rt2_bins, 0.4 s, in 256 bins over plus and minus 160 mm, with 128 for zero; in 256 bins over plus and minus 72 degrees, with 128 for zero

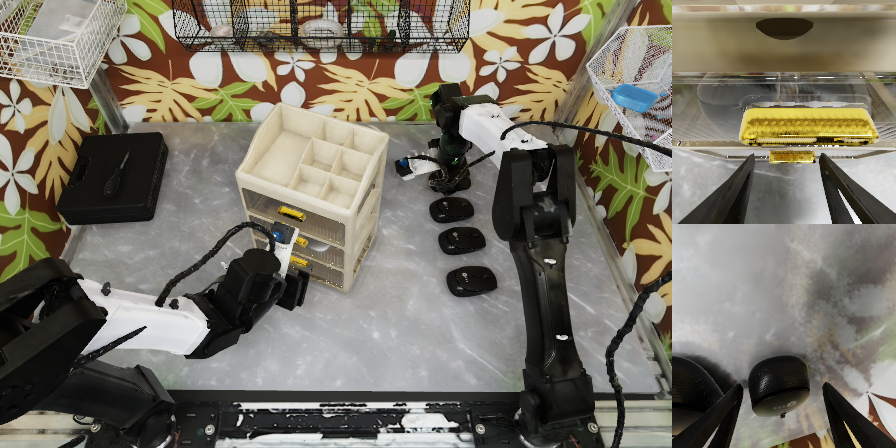R 532 -237 25, 24 -10 -97, 97 11 23, 78. L 275 97 67, 79 -35 -49, -41 -91 -2, 67. Camera -149 17 761, 60 0 -80, 0 -100 0

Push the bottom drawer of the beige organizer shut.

0 128 128 128 128 128 128 44 128 128 128 128 128 128 72
